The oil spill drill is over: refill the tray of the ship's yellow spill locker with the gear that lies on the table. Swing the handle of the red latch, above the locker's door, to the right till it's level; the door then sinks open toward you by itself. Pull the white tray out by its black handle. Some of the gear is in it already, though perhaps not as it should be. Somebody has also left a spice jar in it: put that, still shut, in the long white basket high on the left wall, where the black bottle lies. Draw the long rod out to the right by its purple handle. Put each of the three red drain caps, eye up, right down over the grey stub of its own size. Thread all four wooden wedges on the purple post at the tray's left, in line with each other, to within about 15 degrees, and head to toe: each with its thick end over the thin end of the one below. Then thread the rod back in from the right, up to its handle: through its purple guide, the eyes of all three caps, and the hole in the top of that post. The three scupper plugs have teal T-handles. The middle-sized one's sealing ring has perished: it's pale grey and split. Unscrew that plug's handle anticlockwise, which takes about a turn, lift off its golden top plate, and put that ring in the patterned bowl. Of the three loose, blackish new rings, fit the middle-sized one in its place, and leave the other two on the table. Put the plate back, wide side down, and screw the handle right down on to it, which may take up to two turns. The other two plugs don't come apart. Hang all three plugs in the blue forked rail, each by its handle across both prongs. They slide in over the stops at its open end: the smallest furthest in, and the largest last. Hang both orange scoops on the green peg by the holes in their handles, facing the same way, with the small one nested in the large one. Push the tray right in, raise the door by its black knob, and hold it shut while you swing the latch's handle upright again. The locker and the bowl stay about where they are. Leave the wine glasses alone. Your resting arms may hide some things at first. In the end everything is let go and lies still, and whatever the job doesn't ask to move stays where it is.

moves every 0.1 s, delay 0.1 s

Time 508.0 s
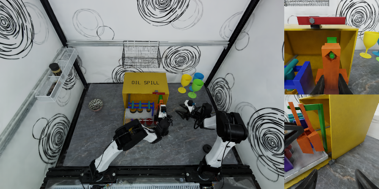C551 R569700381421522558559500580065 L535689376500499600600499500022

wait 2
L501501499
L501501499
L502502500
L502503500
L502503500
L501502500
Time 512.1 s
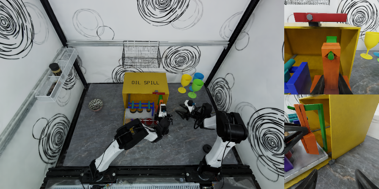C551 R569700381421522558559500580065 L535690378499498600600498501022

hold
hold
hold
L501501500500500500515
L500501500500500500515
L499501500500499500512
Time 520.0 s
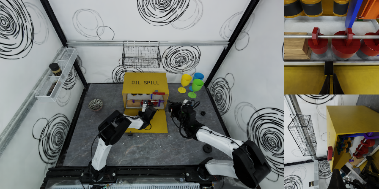C551 R544668374462520590508598482000 L509715387502556583600497499004

R499497500 L498510523498500502500
L498510519
L497510514
L497510510
L498510509
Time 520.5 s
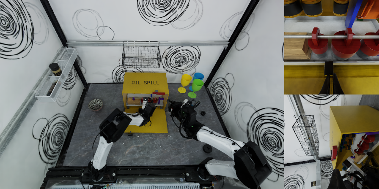C551 R544666373463518591507598483000 L509715392502556583600497499004

L498510508
L497510508
L498510508
L497508503
L497505498
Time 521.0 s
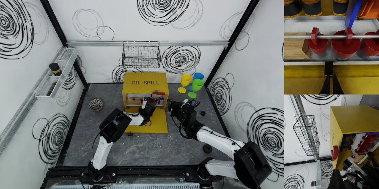C551 R544666374463518591507598483000 L509715392502557582600498499004

L495501485499499501500
L494496472498498501500
L490495460495499502511
L491487456493499500511
L489486455492499500506
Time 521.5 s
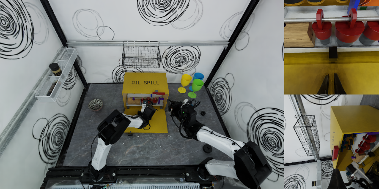C551 R544665374463518591506598484000 L507716384501561579600500498011

L482492455490499500518
L478499453487499501518
L476502452486499501509
L483502464489500501500
L483503463489500501516
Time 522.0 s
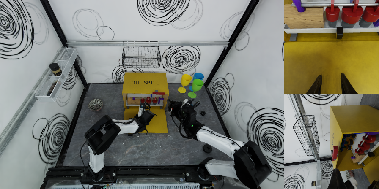C551 R544666374463518591507598483000 L501711368502569573600499498032

L481505460489500501516
L476505453487500501509
L474504452487500501511
L474504453488499501511
L478506462489499501506
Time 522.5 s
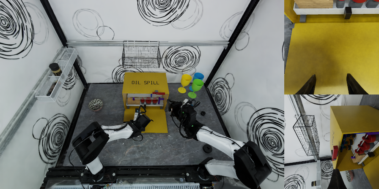C551 R544666374463518591507598483000 L495711356502576565600499498052

L478509463489499502500
L479509466490499502500
L482508469491499502500
L483507472492499502500
L485507476493499502500
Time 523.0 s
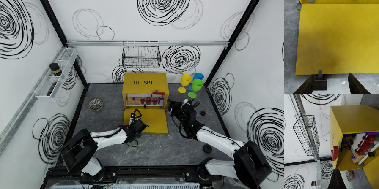C551 R544666374463518591507598483000 L488711343502582557600498499058

L484508477493499502500
L487506481494499502500
L488505483495499502500
L489505484496499502500
L489506484496500502500
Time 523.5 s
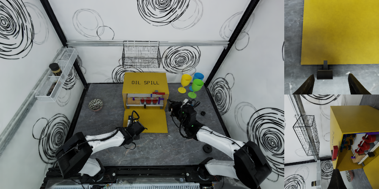C551 R544666374463518591507598483000 L485712338502584554600498500058

L489506484496500502500
L490505486496499502500
L491504487496499502500
L492504488497500502500
L492504490497500502500
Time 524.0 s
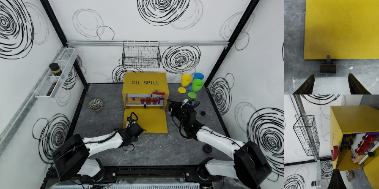C551 R544666374463518591507598483000 L483712336502585552600498500058

L493504491
L494504492
L494504493
L494504493
L495503494
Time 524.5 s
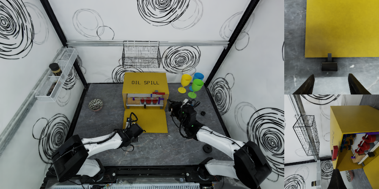C551 R544666374463518591507598483000 L482713334501586551600499500058

L497502495
L499501498
hold
hold
hold
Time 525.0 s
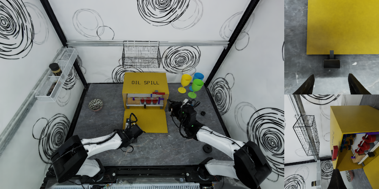C551 R544666374463518591507598483000 L481713333500587550600500500058

L502503503501500499500
L503505506502500498500
L505511510502500497500
L507514514503501497500
L508514515503501498500
L506513514
L506510512
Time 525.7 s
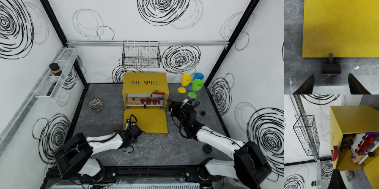C551 R544666374463518591507598483000 L482718335501586551600498500058

L504509511501501499500
L503509510
L502507508
L501507506500501501500
L499508504
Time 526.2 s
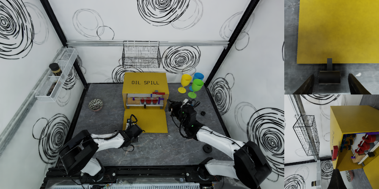C551 R544666374463518591507598483000 L482721337502586551600497500058

L498508503499500502500
L498506503
L499504504
L500503504
L500503504
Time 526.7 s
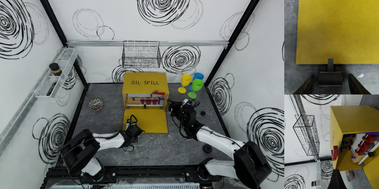C551 R544666374463518591507598483000 L482722337501587550600498501058

L501502503
L502500503
L502499503
L501499502
L501499502
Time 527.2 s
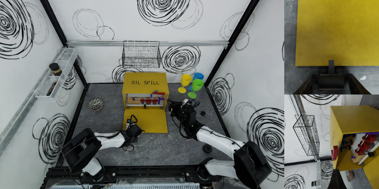C551 R544666374463518591507598483000 L482723337501587550600499500058

L501499501
hold
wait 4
L501499501500500500466
L501499501500500500466
L501499500500500500483
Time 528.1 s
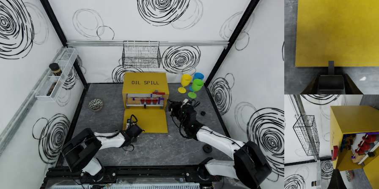C551 R544666374463518591507598483000 L482723338501587550600499500042

L501499500500500500491
L501499500500500500491
L501499500500500500491
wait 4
L498496501501500501490
L497493501
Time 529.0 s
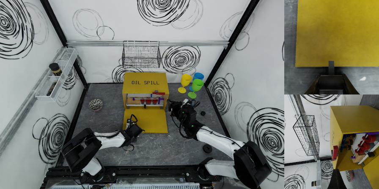C551 R544666374463518591507598483000 L482723338501587550600499500035

L493478500503500503490
L490464500504500505490
L491448506507501505490
L491440512510501505490
L493437520511501504490
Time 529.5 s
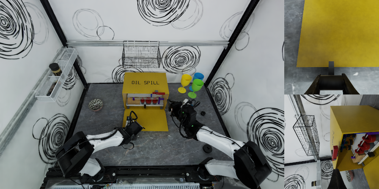C551 R544666374463518591507598483000 L482713339500586551600499500035

L495436527513502503490
L498435535515502503490
L500434542517503502490
L501434551519503501490
L502434559521503501490
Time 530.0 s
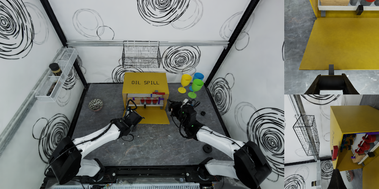C551 R544666374463518591507598483000 L482694347500582557600499500035

L503439565522503500490
L504444569522502500490
L505454567520502500490
L505462564519502500490
L505471554516502499490
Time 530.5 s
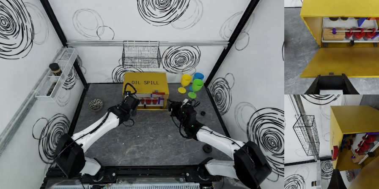C551 R544666374463518591507598483000 L482675367501572570600499500035

L504478551514502499490
L504482547512501499490
L504486538510501499490
L504490533509501499490
L504492528508501499490
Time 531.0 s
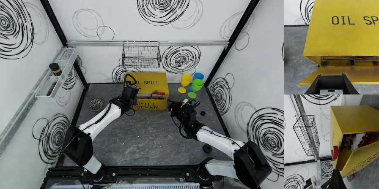C551 R544666374463518591507598483000 L482669383501563577600499500035

L504493527507501499490
L503494520506501499490
L503495517505501499490
L503496515505501499490
L503496516504501499490
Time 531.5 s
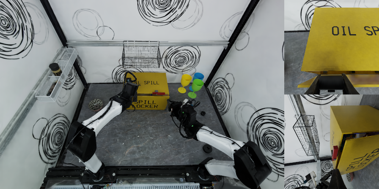C551 R544666374463518591507598483000 L482668389501560580600499500035

L503497516504501499490
L503497515504501499490
L502498513504500500490
L502499512503500500490
L502499510503500500490
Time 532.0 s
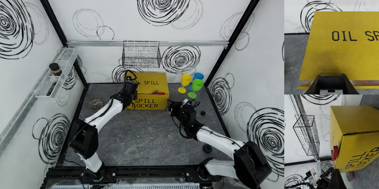C551 R544666374463518591507598483000 L482668393501559581600499500035

L501500508
L501499506
L501500505
L502500505
L502500505
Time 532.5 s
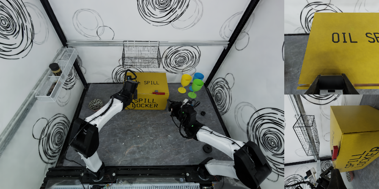C551 R544666374463518591507598483000 L482668395501558581600499500035

L501499504
L500500503
L500499503
R498501504501499500500 L500500503
R496503508502499501500 L501500503
R491509518504499501500 L501500503
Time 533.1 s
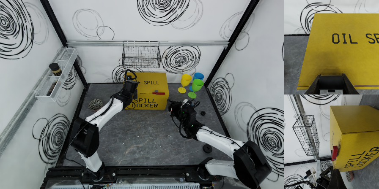C551 R543667374463518591507598483000 L482668395501558581600499500035

R487511525506498502500 L501500503
R486513530504498501500 L500500503
R487510530504499501500 L500500503
R491500527503500500500 L500500503
R493496523501500499500 L501500502
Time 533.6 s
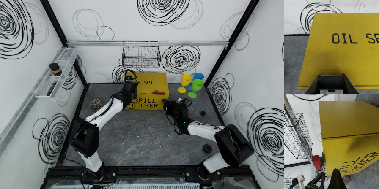C551 R538677383461521590508598480000 L482668395501558581600499500035

R497484516 L501500502
R500478510 L501500502
R501479508 L500500503
R501478508 L500500503
R498472506500501498500 L500500503
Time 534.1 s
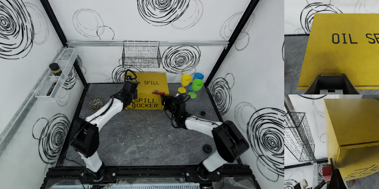C551 R535672389461521590508598480000 L482668395501558581600499500035

R495465505503502500500 L501500502
R489464502504502501500 L501500502
R485461502506502502500 L500500502
R482460501508501503500 L500500503
R481463500508499504500 L500500503
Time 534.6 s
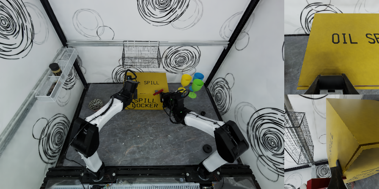C551 R533669392464526590510597477000 L482668395501558581600499500035

R487474499506499503500 L500500502
R493484499504499502500 L500500502
R493488497503498502500 L501500502
R493489497503498502500 L501500502
R495489496503498502500 L500500502
R498488494503498502500 L500500503
R506489489503497502500 L500500503
R513489484502497501500 L500500502
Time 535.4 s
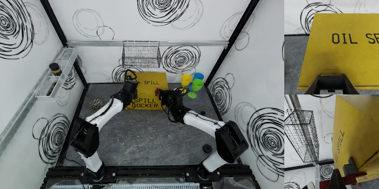C551 R530662392464521591509598481000 L482668395501558581600499500035

R521489475502497501500 L501500502
R525492472 L501500502
R522499479 L500500502
R520503482 L500500503
R517507483497501497500 L500500503
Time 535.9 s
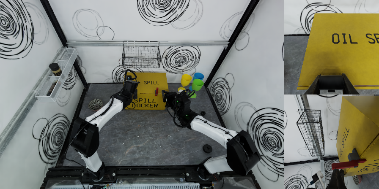C551 R535656384460515590506599486000 L482668395501558581600499500035

R518510482497501497500 L501500502
R515508487497501497500 L501500502
R514509490498501497500 L501499502
R513510491497501497500 L500500503
R514511490497501497500 L500500503
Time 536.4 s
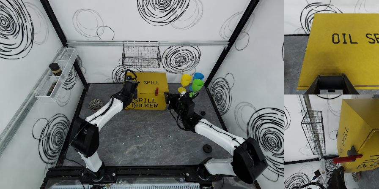C551 R538654379460515590506599486000 L482668395501558581600499500035

R514508490498501497500 L500500503
R513508491498501497500 L500500502
R512508492498501497500 L501500502
R512508492499501497500 L501500502
R511509493499501497500 L500500502
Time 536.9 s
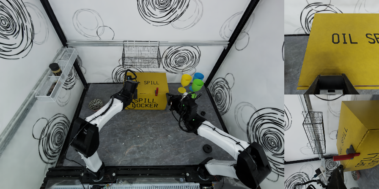C551 R540654377460516590506599485000 L482668395501558581600499500035

R509509495499501497500 L500500503
R508509497498501497500 L500500502
R507509498498501498500 L501500502
R507509498498501498500 L501500502
R507509498499501498500 L500500502
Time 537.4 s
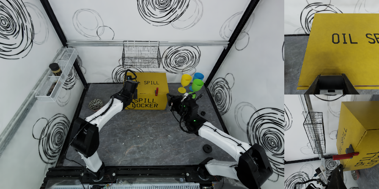C551 R541654376460516590506599485000 L482668395501558581600499500035

R506508498 L500500503
R504505498 L500500502
R502501499 L501500502
L501500502
L501500502
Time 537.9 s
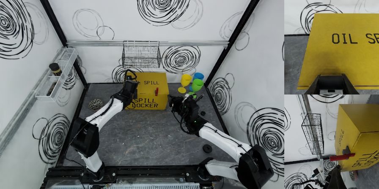C551 R543656375461517590507599485000 L482668395501558581600499500035

L501500502
L500500502
L500500503
L500500503
L501499502502500499523
L501499502502500499523
L501500501501500500516
L498504496
